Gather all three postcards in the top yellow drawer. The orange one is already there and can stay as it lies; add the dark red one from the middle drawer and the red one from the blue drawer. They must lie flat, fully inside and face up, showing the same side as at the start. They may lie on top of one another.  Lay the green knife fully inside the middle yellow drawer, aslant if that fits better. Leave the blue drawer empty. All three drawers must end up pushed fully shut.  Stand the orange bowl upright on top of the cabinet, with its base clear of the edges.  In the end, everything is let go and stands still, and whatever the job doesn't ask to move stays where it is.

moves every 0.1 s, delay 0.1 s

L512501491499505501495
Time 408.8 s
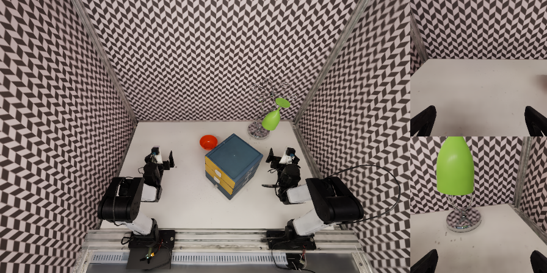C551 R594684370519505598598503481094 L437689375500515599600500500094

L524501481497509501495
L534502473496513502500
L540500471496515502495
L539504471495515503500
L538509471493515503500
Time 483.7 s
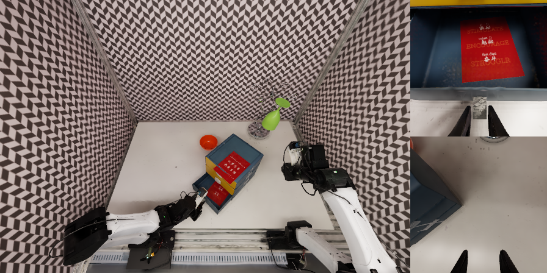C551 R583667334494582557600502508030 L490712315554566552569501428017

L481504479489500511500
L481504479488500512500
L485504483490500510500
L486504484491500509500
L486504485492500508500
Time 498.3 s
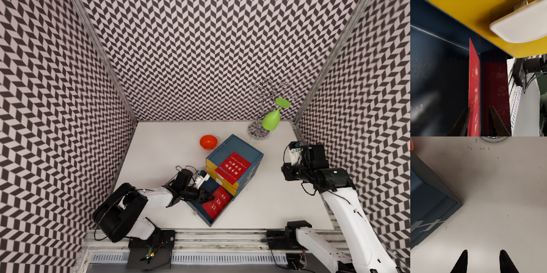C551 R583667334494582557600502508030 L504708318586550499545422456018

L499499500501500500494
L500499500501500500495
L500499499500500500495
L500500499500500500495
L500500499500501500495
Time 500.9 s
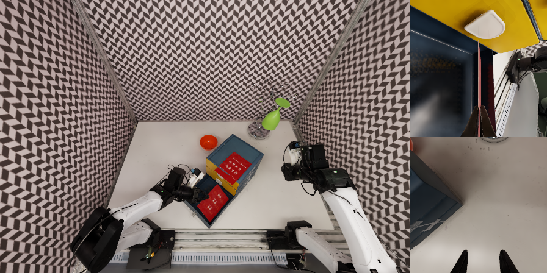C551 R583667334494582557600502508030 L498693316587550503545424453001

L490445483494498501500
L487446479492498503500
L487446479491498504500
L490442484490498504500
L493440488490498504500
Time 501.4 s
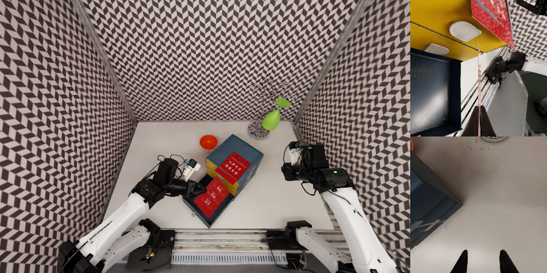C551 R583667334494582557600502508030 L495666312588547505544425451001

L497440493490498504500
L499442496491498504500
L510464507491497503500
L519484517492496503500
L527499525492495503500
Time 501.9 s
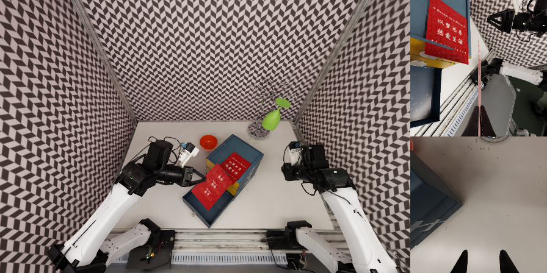C551 R583667334494582557600502508030 L497643313588548504544424452001

L522499524495495501500
L525495529499495499500
L527490531502495497500
L533489537502496497500
L527492531501496497500
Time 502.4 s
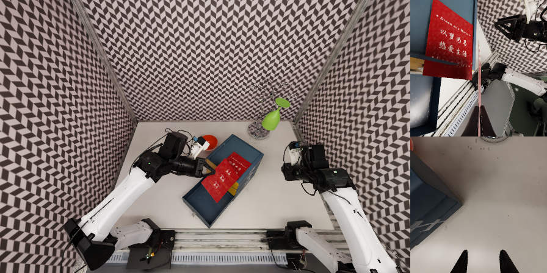C551 R583667334494582557600502508030 L507646323586552502547423457001

L527495531501496497500
L528495531501496497500
L534495536502497497500
L528496530502497497500
L526502528501497498500
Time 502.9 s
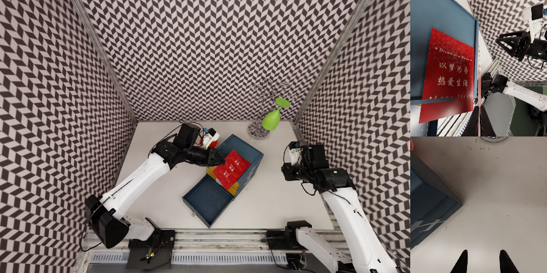C551 R583667334494582557600502508030 L517648335586552503548423457001

L525505527500498498500
L522506523500499498500
L516510516499500499500
L509505507500500499505
L507500504501499498505
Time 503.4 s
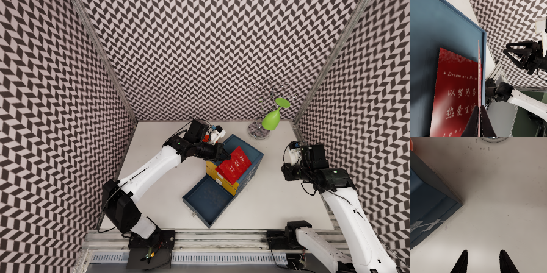C551 R583667334494582557600502508030 L522652341585552502548423458001

L506499504501499498507
L507498503500499498507
L506500502500499500511
L505501502501499501508
L503509505505499505515
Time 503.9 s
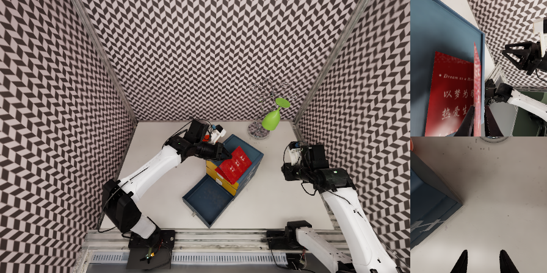C551 R583667334494582557600502508030 L522652341586552502548423457013

L500516507508499509511
L497521509509499511506
L496524510509498511500
L494521512507498509500
L492519513505498508500
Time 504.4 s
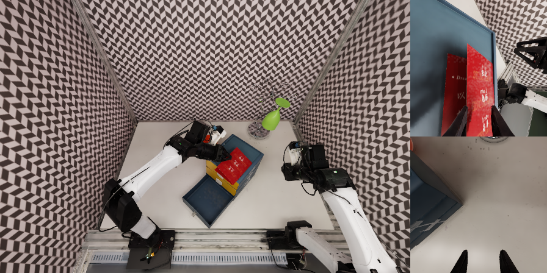C551 R583667334494582557600502508030 L520656343581559508554433448024

L489516515502498506500
L487513515500498505500
L488509515499497503500
L492495511
L495482509
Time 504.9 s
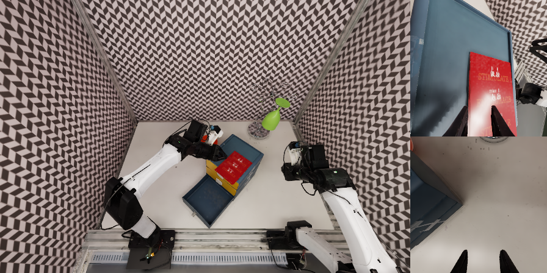C551 R583667334494582557600502508030 L516660347577563510557438447024

L498482507
L499490505
L500501501497499501500
L501504501497499501500
L502503502
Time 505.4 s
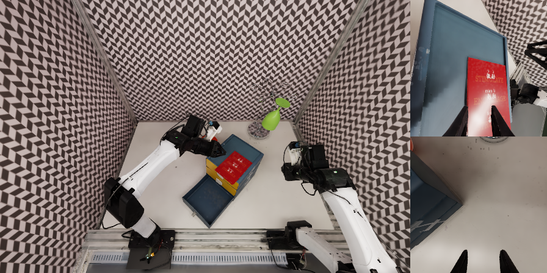C551 R583667334494582557600502508030 L515655348577563511557438446024

L502501503
L502500503
L502499502
L501498501
hold
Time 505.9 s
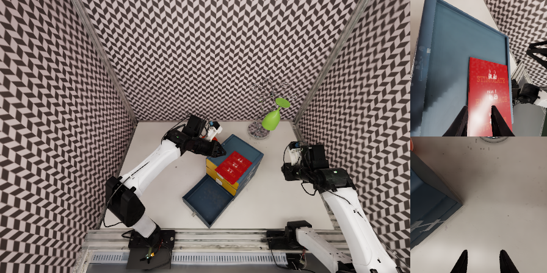C551 R583667334494582557600502508030 L515656349577563510558438447024

hold
L490500490503502502500
L480502479507505505500
L470504468510507507500
L472503471510506507500
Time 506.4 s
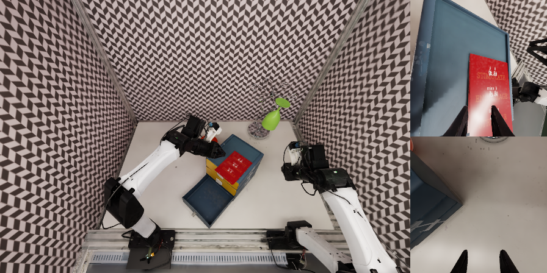C551 R583667334494582557600502508030 L514656346576564510558439445024

L470504471511506508500
L469510472512507510500
L465518466511508512500
L472515474509506510500
L474519475509505510500
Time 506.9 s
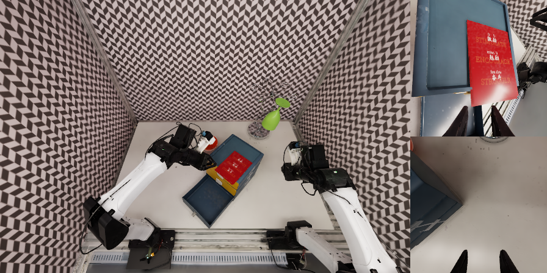C551 R583667334494582557600502508030 L502656333572568512557452433024

L474527476508505512500
L470535471508505514500
L477526478507505511500
L478526478507505511495
L478529478508505512495
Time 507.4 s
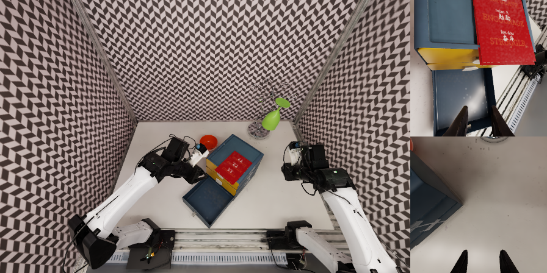C551 R583667334494582557600502508030 L493664326565574515559464428023

L474537473507505514500
L478529478507504512500
L477528480507504512500
L476531479507504513500
L473538475507504515500
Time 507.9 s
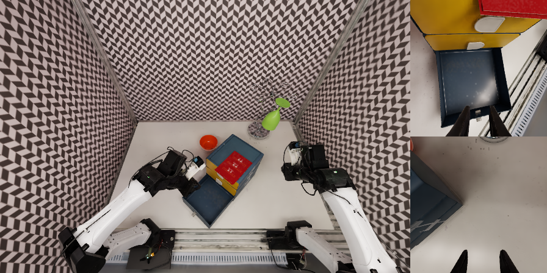C551 R583667334494582557600502508030 L486674317557580518559476423020

L477530480506503512500
L476530481507503512495
L475533481507503513495
L472539476507503514495
L476531483506502512500
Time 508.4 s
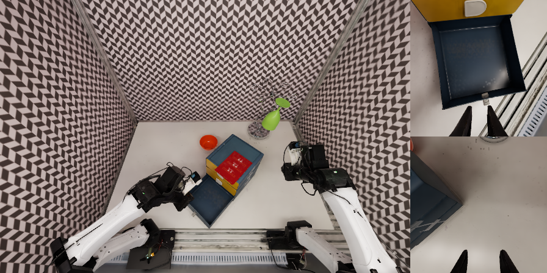C551 R583667334494582557600502508030 L480683309549585521557487419015

L479534489505500509495
L483539493506498507500
L484548491505499507500
L491548498507498502500
L499545507508496497500
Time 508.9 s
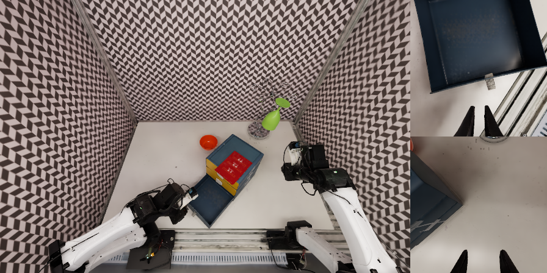C551 R583667334494582557600502508030 L473697302542588523555496416010

L503538511508496495500
L514525520510496491500
L524513529513496487500
L531506536514496486500
L532502539514496486500
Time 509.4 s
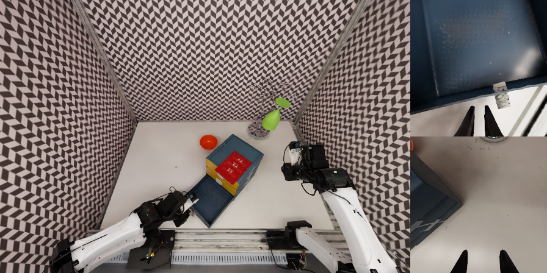C551 R583667334494582557600502508030 L476711305546583530557498418010

L534497540515496485500
L534492540516497483500
L534490538516497483500
L532488538516497483500
L532487536516498484500
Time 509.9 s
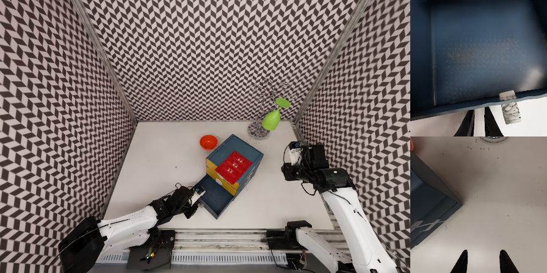C551 R583667334494582557600502508030 L487715318554574540561499421010

L530487535516497484500
L530485535516497483500
L529484534516497483500
L521482527514497486500
L520478525514497485500
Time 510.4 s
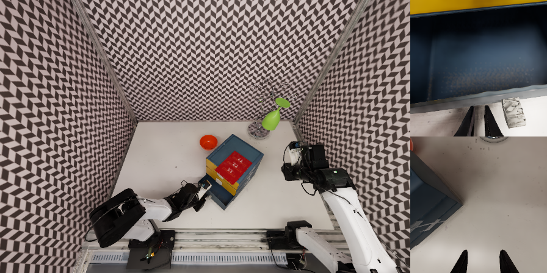C551 R583667334494582557600502508030 L496718327560564547562499422010

L519477525514497486500
L516481523512497488500
L514482521512497488500
L512481519512497488500
L510483517511497489500
